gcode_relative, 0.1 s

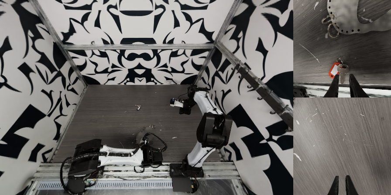R 351 -319 121, 6 20 -98, 94 -35 -1, 13. L 86 11 37, 31 29 -91, -33 -86 -38, 20. Camera -54 -53 802, 63 -1 -78, -1 -100 1

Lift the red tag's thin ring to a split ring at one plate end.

T2 G91 G1 X2.7 Y-4.1 Z-1.6 A4.3 B-2.6 C-0.2 S19.7
